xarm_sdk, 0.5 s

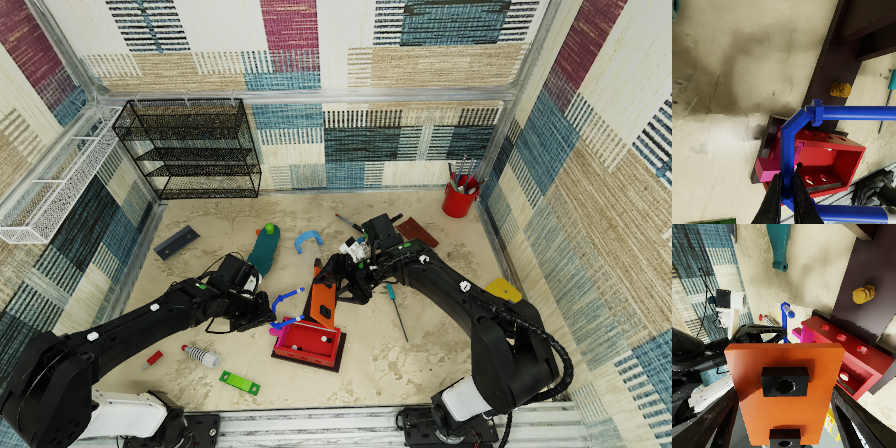R 256 -46 185, -3 81 -58, -12 -58 -81, 76. L 229 101 91, 15 -46 -88, 10 -88 47, 9. Camera -122 -65 881, 63 0 -77, -3 -100 -2
right.set_servo_cartesian([255.9, -46.2, 184.5, -125.8, 6.6, -2.9])
right.set_gripper_position(689)
left.set_servo_cartesian([228.6, 100.8, 91.4, 151.6, -5.2, 9.1])
left.set_gripper_position(85)

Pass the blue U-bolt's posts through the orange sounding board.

right.set_servo_cartesian([255.0, -30.7, 168.2, -125.2, 7.7, -2.4])
right.set_gripper_position(311)
left.set_servo_cartesian([215.2, 77.9, 110.6, 146.6, -4.9, 6.2])
left.set_gripper_position(0)
